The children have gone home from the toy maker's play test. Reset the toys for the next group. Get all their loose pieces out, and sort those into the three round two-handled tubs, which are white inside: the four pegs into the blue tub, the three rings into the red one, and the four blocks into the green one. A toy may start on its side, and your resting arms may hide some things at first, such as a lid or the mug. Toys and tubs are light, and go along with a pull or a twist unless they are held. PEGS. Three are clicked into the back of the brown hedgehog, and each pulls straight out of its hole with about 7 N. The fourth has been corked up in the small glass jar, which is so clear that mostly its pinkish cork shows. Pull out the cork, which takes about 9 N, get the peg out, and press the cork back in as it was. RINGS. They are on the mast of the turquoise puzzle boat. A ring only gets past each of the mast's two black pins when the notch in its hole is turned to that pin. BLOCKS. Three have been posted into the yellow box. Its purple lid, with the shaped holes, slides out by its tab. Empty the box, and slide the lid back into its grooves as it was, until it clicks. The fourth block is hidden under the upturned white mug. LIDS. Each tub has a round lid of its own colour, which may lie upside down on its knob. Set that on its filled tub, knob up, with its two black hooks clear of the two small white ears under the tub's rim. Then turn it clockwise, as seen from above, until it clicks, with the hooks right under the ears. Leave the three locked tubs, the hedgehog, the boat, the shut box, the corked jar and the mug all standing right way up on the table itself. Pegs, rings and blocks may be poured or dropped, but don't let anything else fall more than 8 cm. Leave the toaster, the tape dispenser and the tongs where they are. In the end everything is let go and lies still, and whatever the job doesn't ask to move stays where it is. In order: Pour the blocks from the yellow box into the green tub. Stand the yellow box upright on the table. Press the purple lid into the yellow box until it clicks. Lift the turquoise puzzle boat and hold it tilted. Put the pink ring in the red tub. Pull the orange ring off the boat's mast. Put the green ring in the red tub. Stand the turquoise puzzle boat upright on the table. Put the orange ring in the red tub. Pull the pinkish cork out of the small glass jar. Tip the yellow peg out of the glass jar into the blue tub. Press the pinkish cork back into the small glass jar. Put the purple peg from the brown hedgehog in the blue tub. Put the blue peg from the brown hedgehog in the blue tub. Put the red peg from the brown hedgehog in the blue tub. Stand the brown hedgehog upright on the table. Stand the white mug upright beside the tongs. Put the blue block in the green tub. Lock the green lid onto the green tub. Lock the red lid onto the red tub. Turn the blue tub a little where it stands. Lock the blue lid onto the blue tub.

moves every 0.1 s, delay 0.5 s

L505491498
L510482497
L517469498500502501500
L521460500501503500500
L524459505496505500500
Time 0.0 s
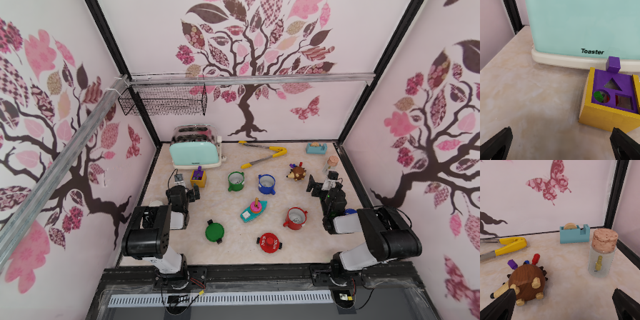C550 R596687380506515599600505494095 L432707381481539590598497522094

L525464506491506499500
L526474510482509498500
L526485511474512498500
L520503513466514498500
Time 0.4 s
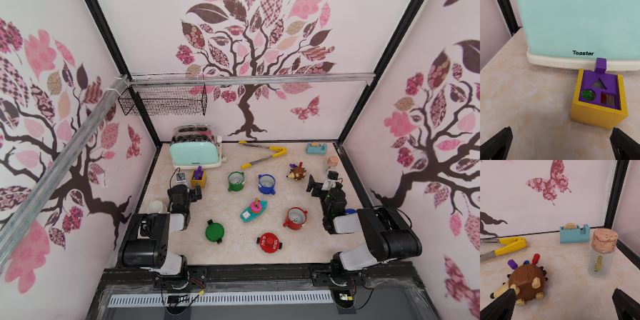C550 R596687380506515599600505494095 L437700380484539591598498518094

L515521512459516499500
L505540506457514499500
L496545500459511500500
L492539494467507500500
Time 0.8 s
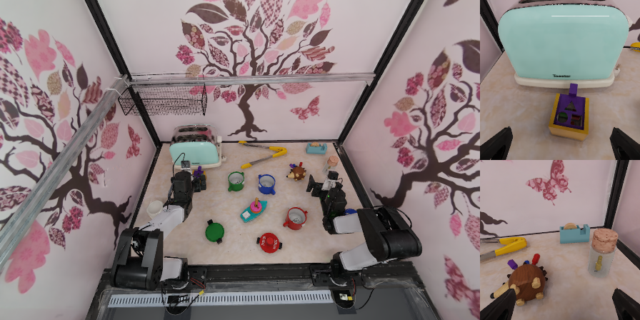C550 R596687380506515599600505494095 L445686386492545589599498510094

L493529493475505499500
L497516491484504499500
L499507493491503499500
L500502495496502499500
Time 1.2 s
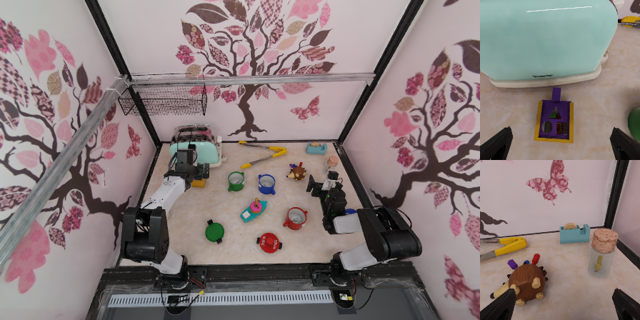C550 R596687380506515599600505494095 L448691394502573568600498498094

L500500498
hold
L499498500
L499498501
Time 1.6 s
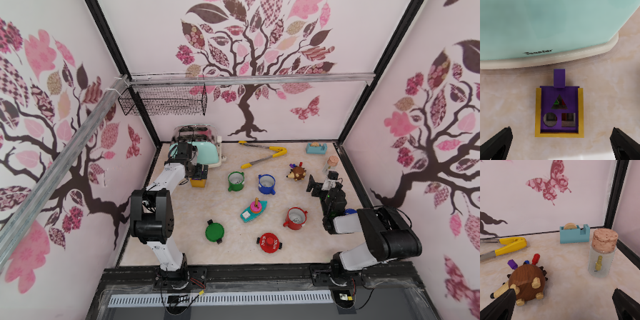C550 R596687380506515599600505494095 L447698392505585552600498495094

L499498502
hold
hold
hold
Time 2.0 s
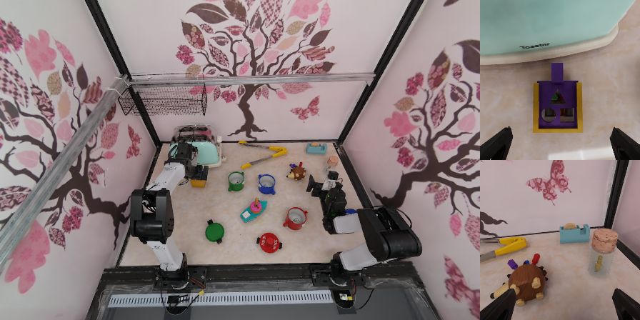C550 R596687380506515599600505494095 L447699391506586551600497494094

hold
hold
hold
L499509502500499500500
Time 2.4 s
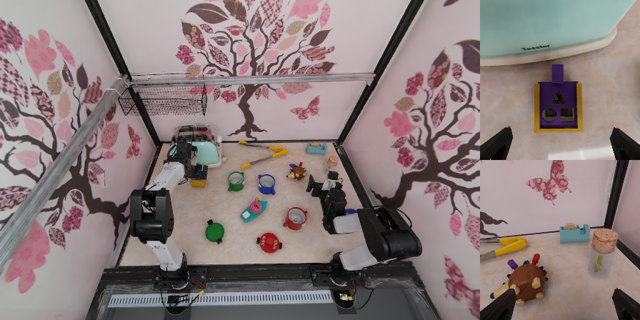C550 R596687380506515599600505494095 L447698391506586551600497494094

L499519504501498500500
L499529506
L499537506
L499536506
L499531507502498500500
L500523507503498500500
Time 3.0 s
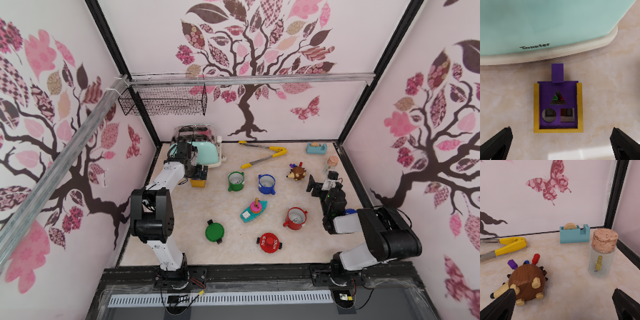C550 R596687380506515599600505494095 L447699392506586551600497494094

L500518507504498500500
L500512504503498500500
L500509502
L500506500
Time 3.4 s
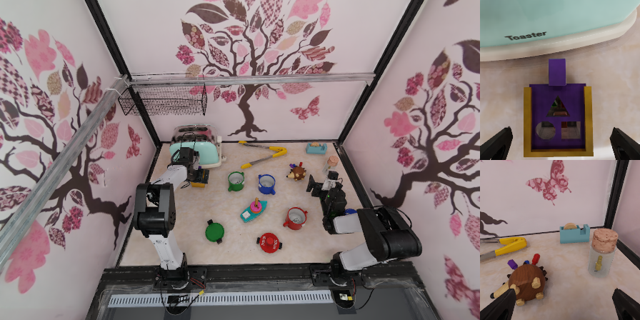C550 R596687380506515599600505494095 L447711393506587549600496494094

L500505499
L500506497
L500507497
L500506497
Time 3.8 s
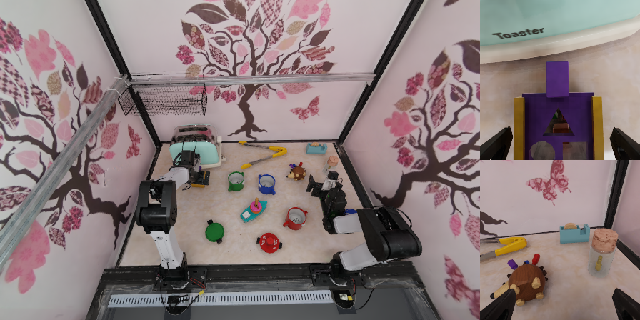C550 R596687380506515599600505494095 L447714395506586551600497494094

L500503498
hold
hold
hold
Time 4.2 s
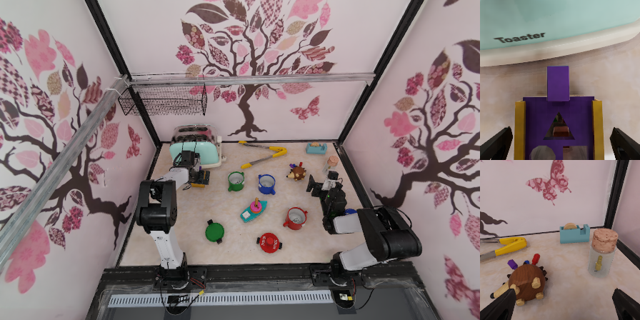C550 R596687380506515599600505494095 L447715395506585552600496494094

hold
L500500500500500501460
L500500500500500500460
L500500500500500500460
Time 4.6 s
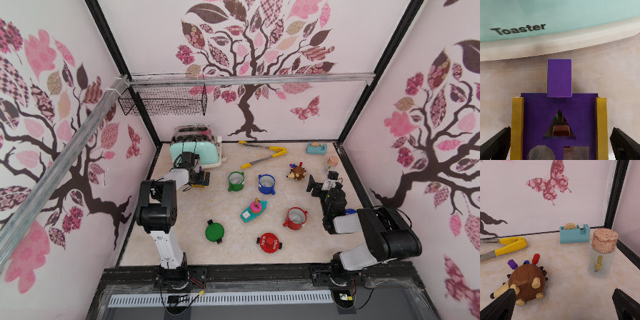C550 R596687380506515599600505494095 L446715395506585552600496496094

L500500500500500500460
L501500500500500500460
L500500500500500500460
hold
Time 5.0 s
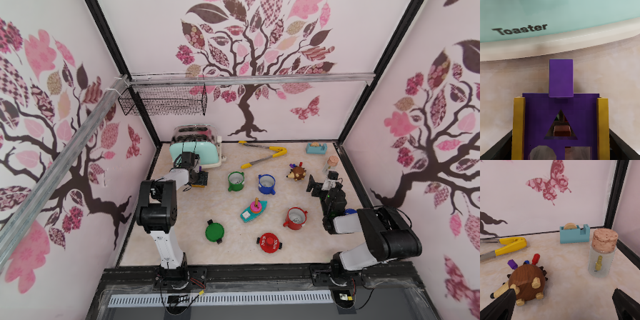C550 R596687380506515599600505494095 L446715395505585552600497496066

hold
hold
hold
R487494504500494510500 L500489500
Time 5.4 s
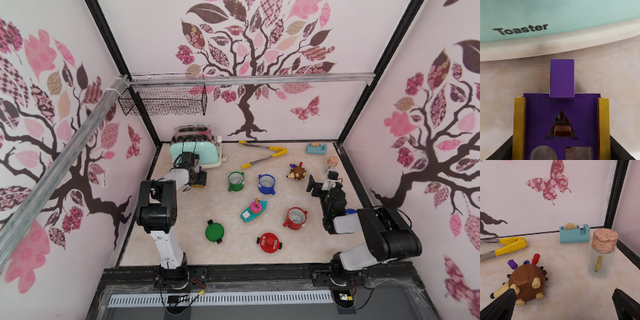C550 R596687380506515599600505494095 L446715395505585552600497496066

R474489507499487520500 L500479500
R455480514496480536500 L503464499505500499490
R440472519493474547500 L506449499511500497490
R428476520484472553500 L518433499524499493490
R422485518476470555500 L529423499534498489490
R420494515467470554500 L546424502540499485490
R420501514461471552500 L556425510543499481490
R420508512454472548500 L562431519543500479490
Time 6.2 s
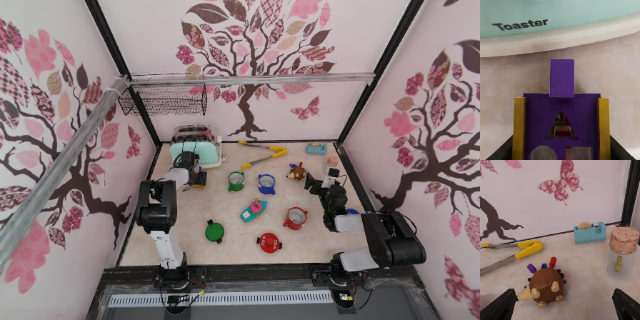C550 R589680384488514598595529507095 L446713393505586551600496497066

R420510510450473545500 L562434523542500478490
R421510508447474541500 L559440528539500478490
R423510507445475538500 L556443530537500478490
R425513506444476533500 L555454535533500478490
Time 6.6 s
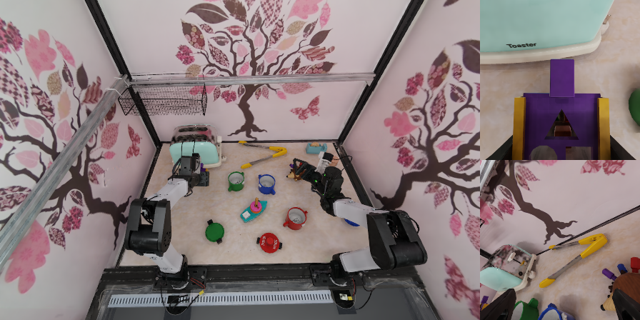C550 R568672393452517586564574521095 L458699389512569571599488495066

R427515506445476529500 L555464534530501478490
R437517504451479523500 L550469534527501480490
R446517502457482517500 L546466535526502481490
R462515499468487511500 L536463531523502484490
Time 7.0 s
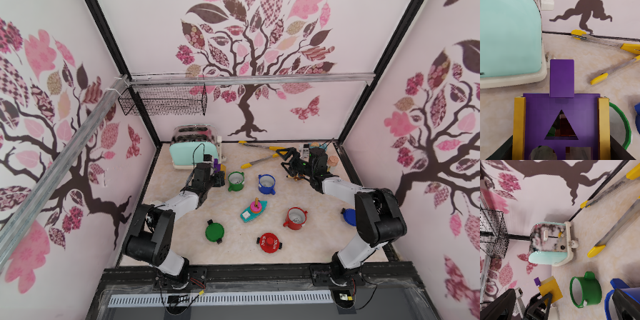C550 R544673401424524560525597493095 L479691393525544586595473486066

R472511499477490507500 L528467524519502487490
R483507497485494504500 L516463516516501490490
R490505497490496503500 L509459513515500491490
R493504495494497501500 L506458510514500493490
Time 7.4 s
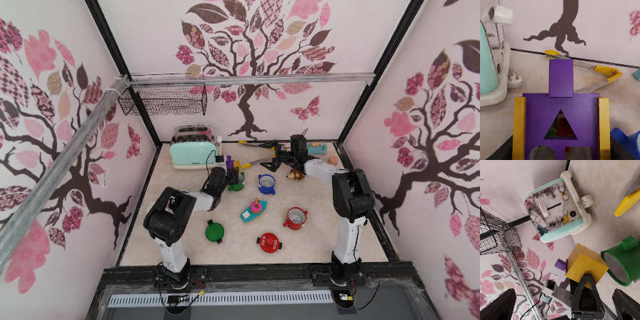C550 R524679408408524531507588453095 L495694402531526591591463479066

R494504496496497501500 L505462509513500494490
R495504497497497500500 L505465508512500495490
R495504498497498501500 L505467507511500495490
R495504498498498500500 L504470506510500496490
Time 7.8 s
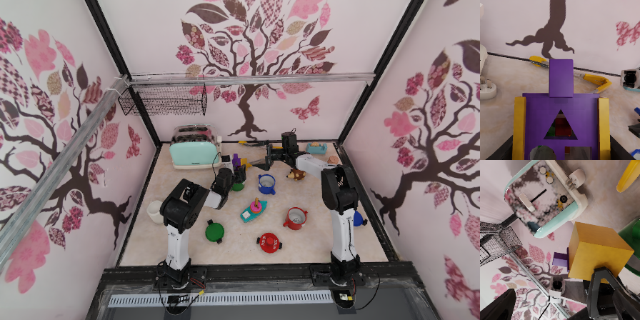C550 R518681408405523522505579440095 L501695406534519592588459475066

R496504498 L503479503507500497490
R498502499 L502488501504500498490
L501495500
L500497500
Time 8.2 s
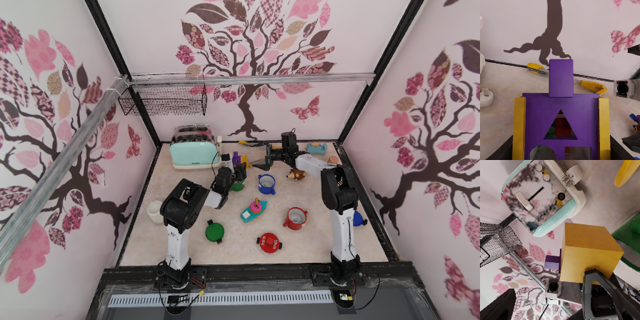C550 R518681408405523520505578438095 L501691407535513593587458473066

L500499500
hold
hold
R491504504500502500500
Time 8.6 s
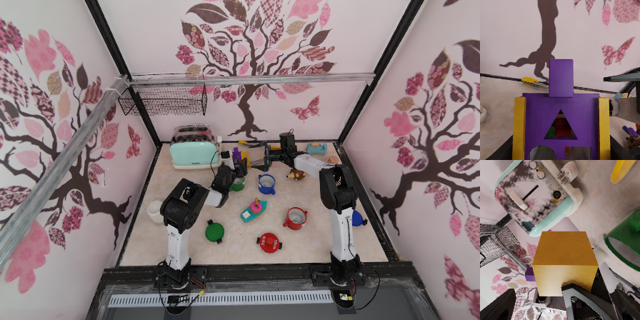C550 R517682407404523518506577436095 L502686408535506594586457471066

R482508508499503499500
R473510509499503499500
R469511508
R473508507500502500500
R479505508
R489501508502503500500
R496500507502503500500
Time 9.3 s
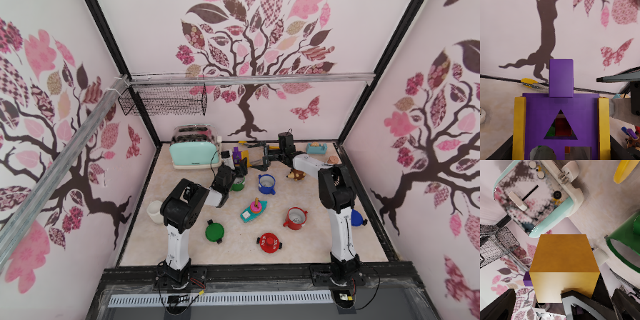C550 R512683408404523518507577436095 L502685408535506594586457471066

R499499506501503500500
R500499505501503500500
R500499505501503501500
R500500504
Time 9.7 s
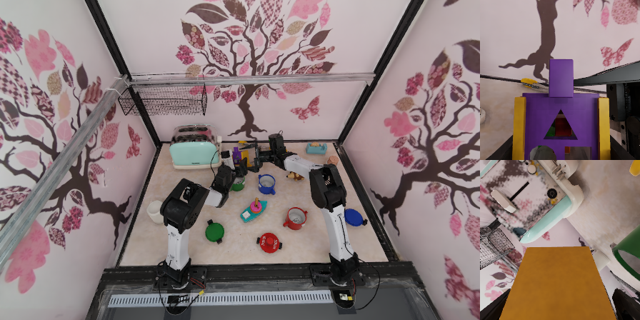C550 R504686409404524517508576436095 L502685408535506594586457471066

R500500503
R500502501
R500504500
R500505499
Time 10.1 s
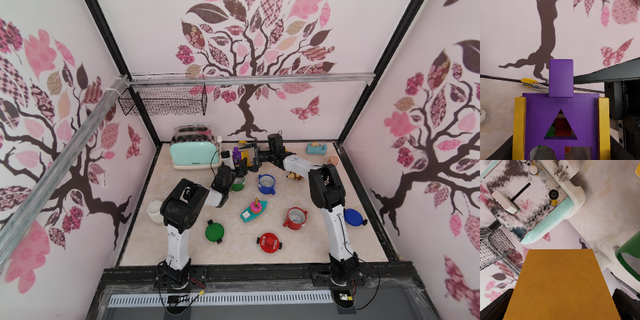C550 R504686409405524518507577436095 L502685408535506594586457471066

R500505498
R500505498
R500503499
hold
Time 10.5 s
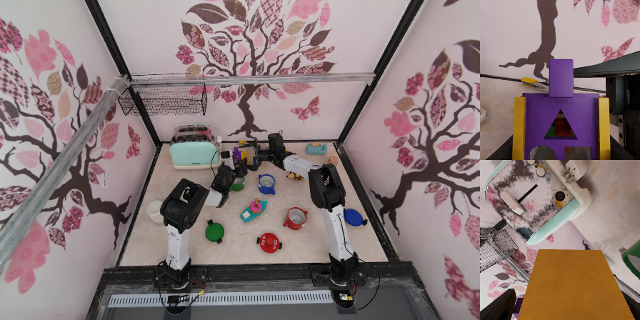C550 R504685410405523520505578437095 L502686408535507594586457471066

hold
hold
R500500499500499499460
R500500499500500499460
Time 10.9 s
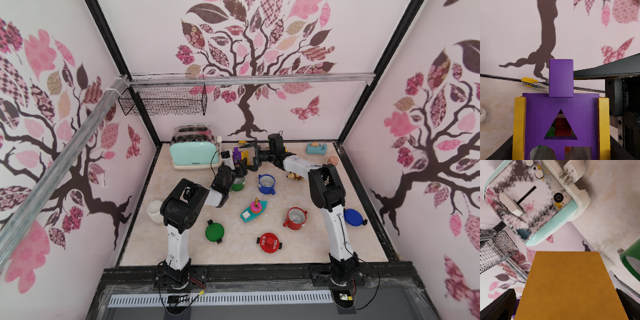C550 R504686410405523520505577436095 L502686408535507594586457471066

R500500499500500499460
R500499500501500500460
R500499500501500500460
R500499500501500500460
hold
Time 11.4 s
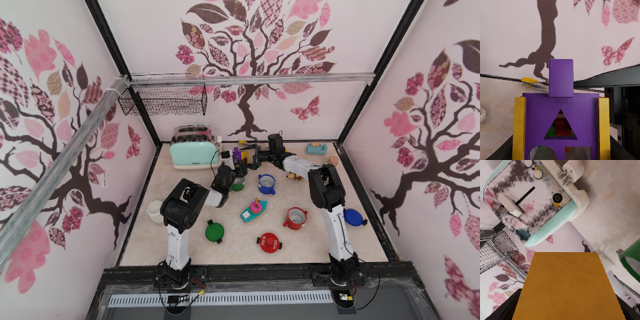C550 R504686410405523520506577436066 L502685408535506594586457471066

hold
hold
hold
L500500499500500500520
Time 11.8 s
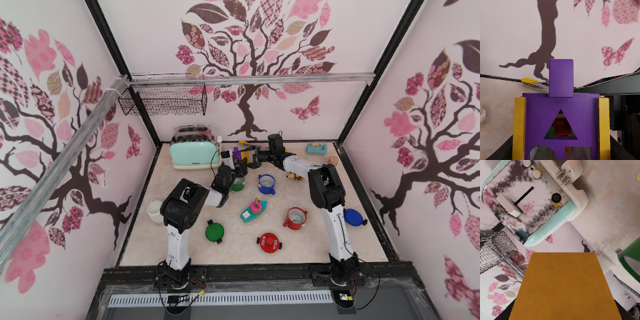C550 R504686410405523520506576436066 L502685408535506594586457471066

L500500499500500500520
L500500499500500500518
R500497500 L500504500
R499495500 L500508500
R500495500 L500509500497500502500
R500495500 L496508490
R500496500 L492507480
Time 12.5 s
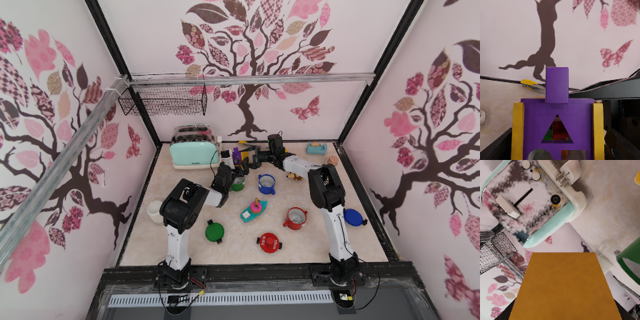C550 R504687410405525520506576436066 L502683408535504594585457470084

R500496500 L488507470497500502500
R500496500 L486504465
R500496500 L483499470502494507500
R500496500 L479497475505488514500
R500497500 L477497473506483521484
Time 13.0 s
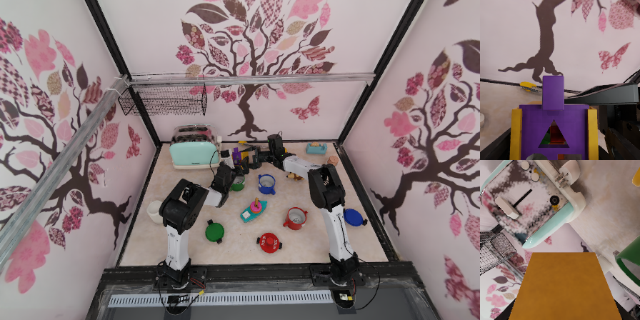C550 R504687410405525520506576436066 L501683407535505594585457471084

R500497500 L475499469506479525484
R500498500 L476505463505477527476
L478510461504475528485
L483517461503476527477
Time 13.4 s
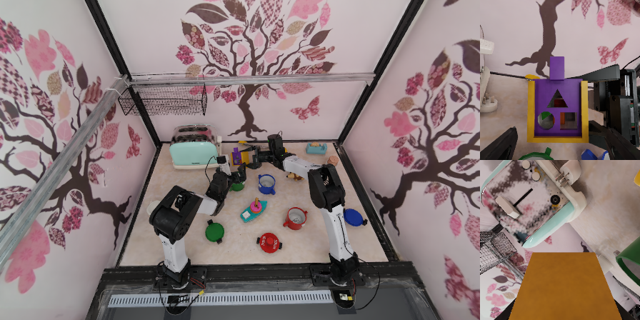C550 R504687410405524520506577436066 L498682397532506594588461472084

L487519463502477526484
L492520468502480522488
L495524473501483519500
L497528480499487516500
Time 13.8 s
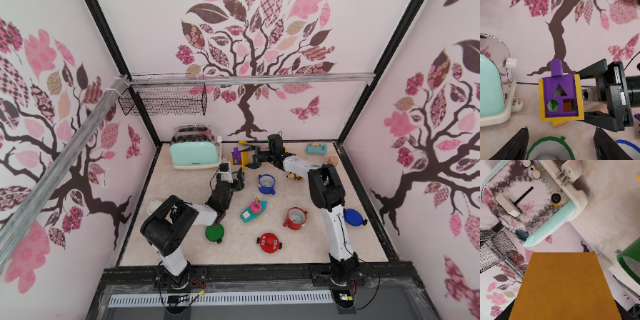C550 R504687410405523520506577436066 L495680385516503599597483484055

L497527485499491513500
R499492496511495501490 L494519491499493509500
R498485492522489501490 L492515496499495506500
R496477487540483503490 L492513498498496505500
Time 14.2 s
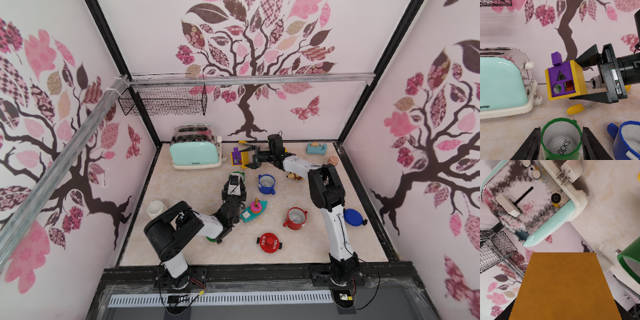C550 R504687410405523520506577436066 L498682374502500600600503498037

R495469483554478505490 L493515498497497505500
R494468480564476508490 L494516498497498506500
R493466478570476510490 L495516498496498506500
R491471478573478512490 L495515498497499505500
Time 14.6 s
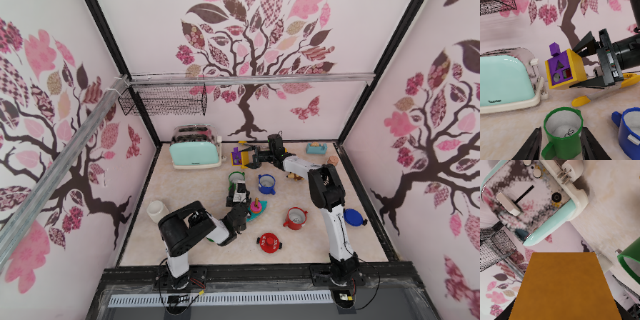C550 R504686409404522518507580441066 L499685371496498600600509504037

R490477477574479513490 L497511499497499504500
R488488478571481514490 L498508499498500503500
R487502478567483514490 L499503500
R487520483554487512490
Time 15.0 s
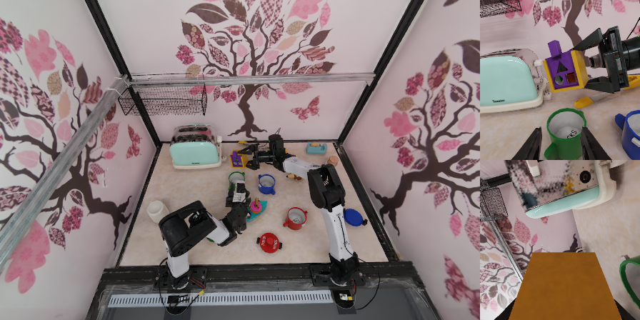C550 R502680405401510505510599488066 L498686371495499600599510506037

R488530487544491510490
R492533493529495507490
R495531497518498504490
R497527500510500503490
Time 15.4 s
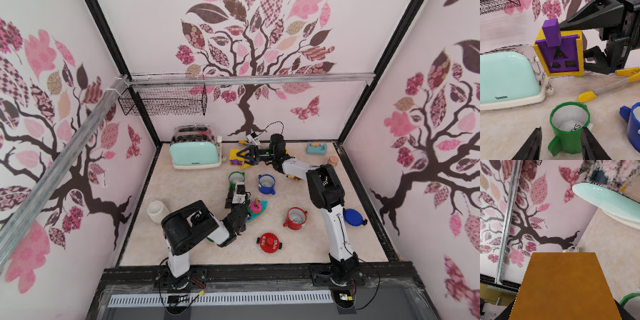C550 R499672399401498487492584554066 L497688371494500600599513506037

R497524501505501501490
R497519502
R497515502
R497512502
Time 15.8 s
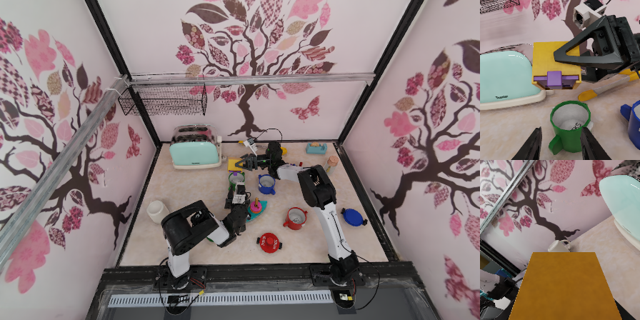C550 R497680395403496477479561577066 L497689371494501600599514506037

R497512502
R497512502
R497512502
R497512502498502499490
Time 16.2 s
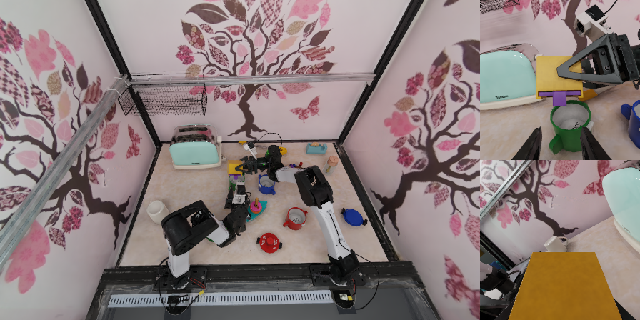C550 R497683395403496476478556580066 L497689371494501600599514506037

R498509502498502499490
R499505503
R500501502
R500500502
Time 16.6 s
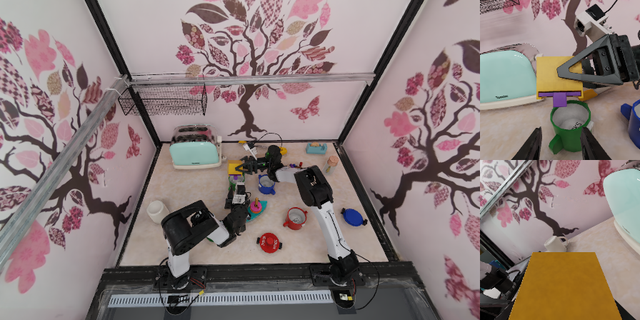C550 R496684395403496476477555580066 L497689371494501600599514506037

hold
hold
hold
L500501510502501499500
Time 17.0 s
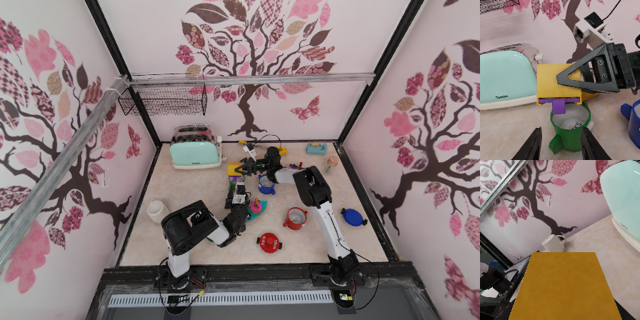C550 R496686395403496477479556580066 L497689371494501600599514506037

L499502519505502498500
L499502528505502498500
L499499534504501498500
L501491531504500496500
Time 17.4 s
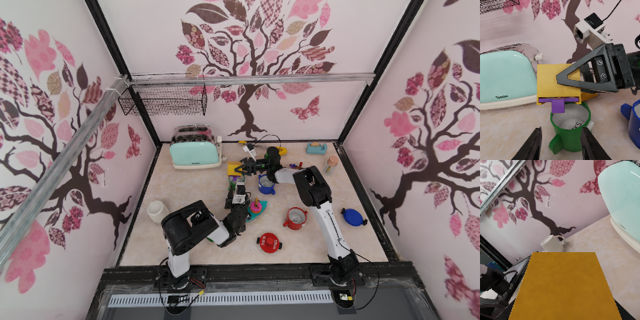C550 R496687396403496478479557580066 L497689371494501600599514506037

L501490526504500496500
L502496516
L501501510
L502501506
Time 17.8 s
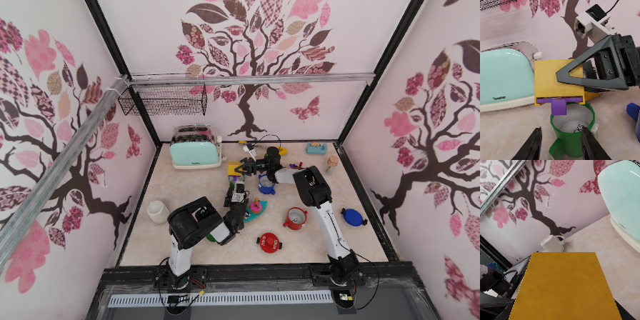C550 R496687396403496478479557579066 L495692377494500600599515506037

L502499505
L501499505
L501499505
L500499504
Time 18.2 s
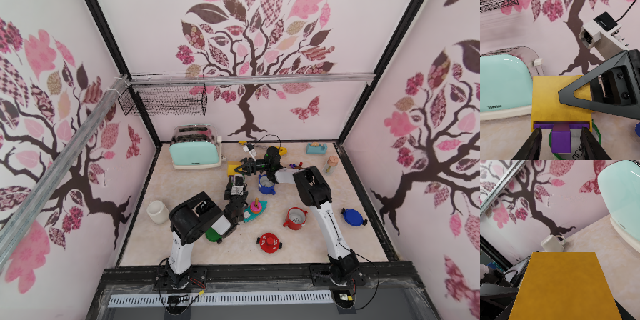C550 R496687396403496478479557579066 L495690382494498600599513506037

L500499503
hold
hold
hold
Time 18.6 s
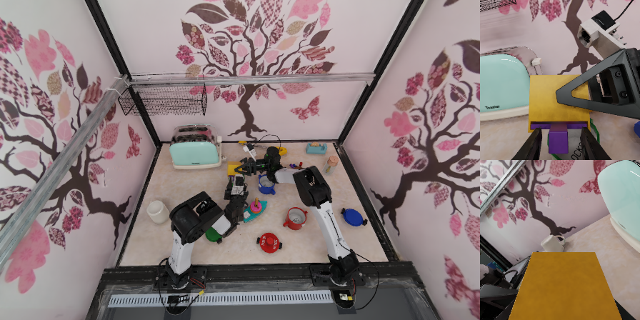C550 R496687396403496478479557579066 L495690383494498600599513506037

hold
L500500500500500501464
L500500500500500501464
L500500500500500500484
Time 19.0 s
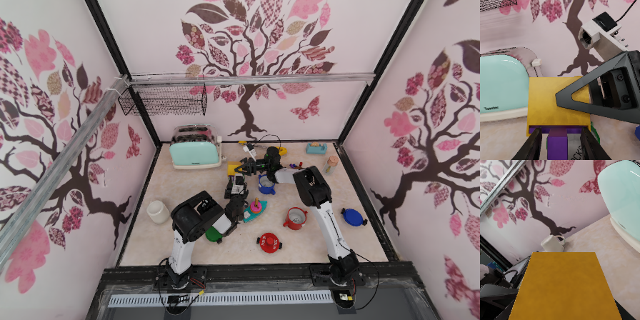C550 R496687396403496478479557579066 L495689384494497600599512506037

L501501499499501500486
L501501499499500500486
L500501499499500500486
hold
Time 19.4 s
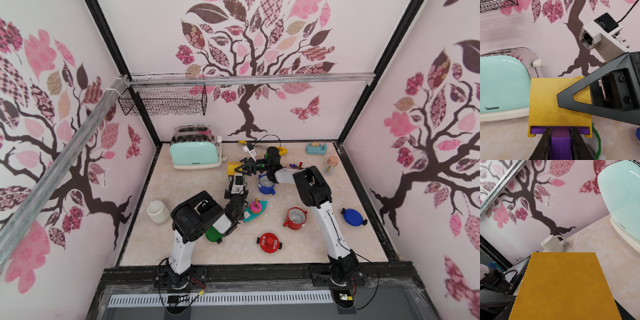C550 R496687396403496478480557580066 L495689384494496600599512507015

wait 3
R501501504500503500490 L501498499500501500490
R502503509500505500490 L503494499501501499490
R502505511499506500490 L504493498502502498490
R503506514499507500490 L505491498502502498490
R504507514499508500490 L504489497502502498490
R504508515499508500490 L504488495503501498490
R503508514499508500490 L504487494503501497490
R503508513499507500490 L504487493503501497490
R502505508499504500490 L502488492502501498490
R501503503500502500490 L501490492502500499490
R500501501500500500490 L500492492501500499490
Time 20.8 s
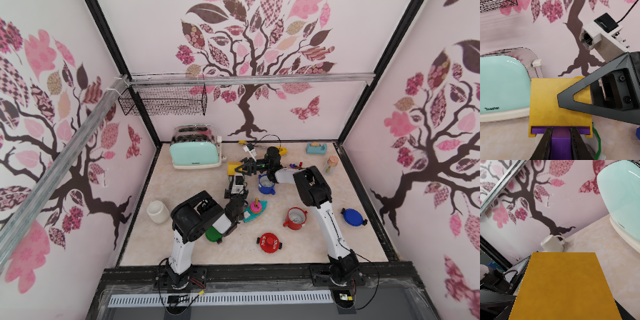C550 R496687396402496478480557579066 L495689384494497600599512507015

R500499499501500500490 L499494492501500500490
L499494493
R501499501 L500494494
R502499502 L501494495
